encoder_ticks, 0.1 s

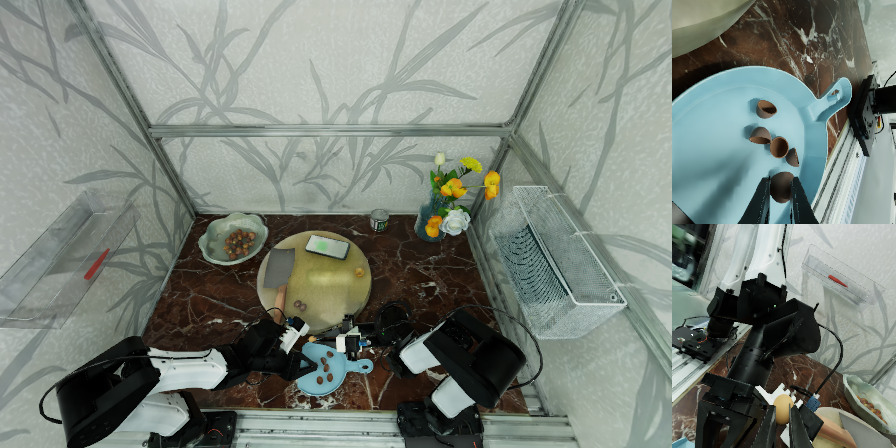R joints 37 89 12 81 -54 -25, 151 -13 181, -4 100 4, 88 2 48, 11. L joints -50 82 18 22 28 -37, 128 15 45, 2 -80 -60, -46 -54 71, 15. Camera -112 -62 888, 67 -1 -75, -3 -100 -2
2473,3063,2187,2968,1429,1760,11,1483,2981,2255,2294,2365,1624,15

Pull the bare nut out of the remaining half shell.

2473,3063,2187,2968,1429,1760,0,1478,2987,2270,2291,2355,1620,28
